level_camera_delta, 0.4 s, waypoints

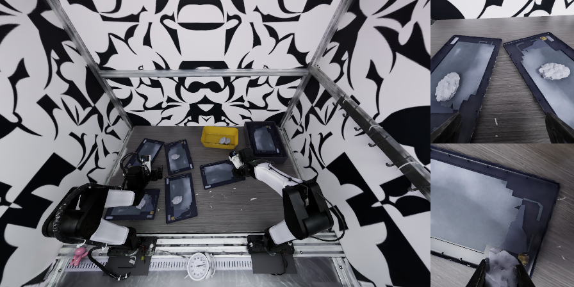R 125 750 379, -23 91 33, 86 3 52, 32. L -354 749 419, 2 47 88, 100 2 -3, 94. Camera 801, 0 78 62, 100 -1 0

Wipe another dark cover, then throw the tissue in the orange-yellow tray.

R505486497502499497468 L500500500500500500500
